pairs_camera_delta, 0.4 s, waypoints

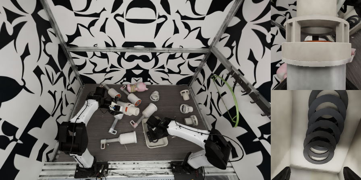R 142 337 826, -6 58 81, 95 -22 23, 79. L -91 122 812, 87 23 44, -23 97 -6, 71. Camera 900, 4 -65 -76

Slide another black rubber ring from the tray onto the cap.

R: position x=+2 y=+28 z=+30 rotation rx=-0.3 ry=-0.4 rz=-0.3 grip=+1 | L: position x=+0 y=+0 z=+0 grip=-14
